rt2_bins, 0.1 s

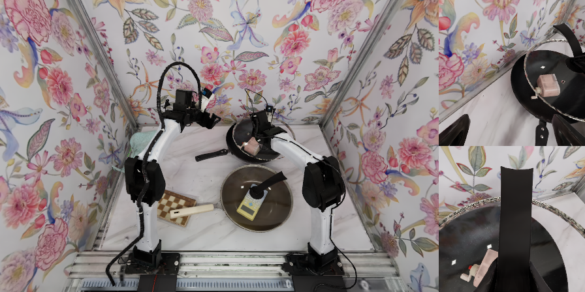R 542 -166 193, 77 -27 -57, -32 -95 2, 33. L 551 93 278, 62 -60 -51, -69 -73 2, 94. Camera -129 43 885, 63 1 -77, 1 -100 -1

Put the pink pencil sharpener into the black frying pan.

0 132 133 126 127 128 127 255 127 133 131 129 129 127 0
